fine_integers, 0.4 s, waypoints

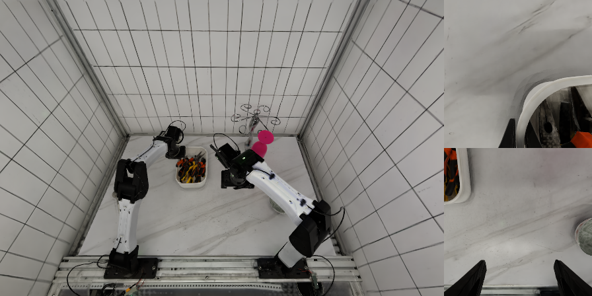R 276 -118 208, 29 -1 -96, -1 -100 1, 78. L 542 183 52, 40 -7 -91, -4 -100 6, 8. Camera -116 -55 899, 65 0 -76, 0 -100 0
27587,-11777,20829,30951,-97,4622,7839,54239,18340,5240,30121,-368,6390,818

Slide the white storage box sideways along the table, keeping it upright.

27578,-11787,20824,30941,-99,4595,7774,56499,24432,7390,29847,-83,6862,0
